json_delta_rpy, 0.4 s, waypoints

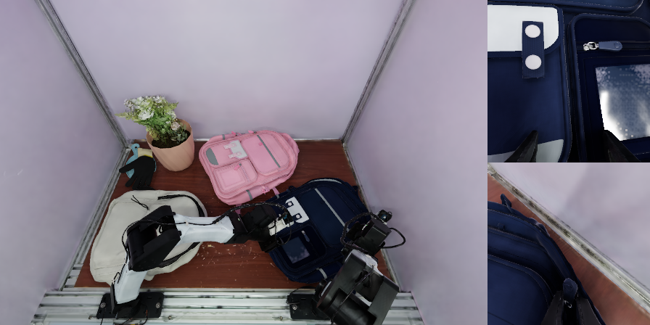R 234 -509 59, 60 -53 -60, -69 -72 -6, 10. L 220 -178 47, 20 -62 -76, -94 -34 3, 57. Camera -120 -71 876, 64 2 -77, 1 -100 -1

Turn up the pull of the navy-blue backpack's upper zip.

{"right": {"position": {"x": 4.2, "y": 2.3, "z": 3.4}, "rotation": {"roll": -2.0, "pitch": 2.1, "yaw": 3.9}, "grip": 0.00}, "left": {"position": {"x": -2.9, "y": 20.1, "z": -24.2}, "rotation": {"roll": 5.4, "pitch": 1.6, "yaw": 1.0}, "grip": 0.65}}
